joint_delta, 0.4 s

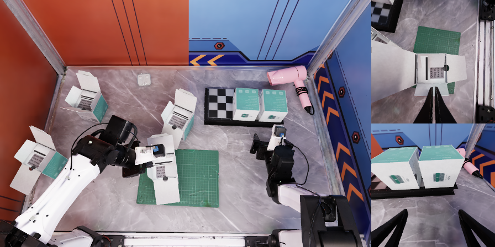R joints 1 89 20 44 5 4, 374 -316 70, 90 -8 -42, -10 -99 -3, 94. L joints -24 81 68 -59 27 55, 242 114 163, 6 -52 -85, -99 -12 0, 4. Camera 6 -14 950, 44 1 -90, 1 -100 -1

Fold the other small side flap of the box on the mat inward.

L595456372607577556499
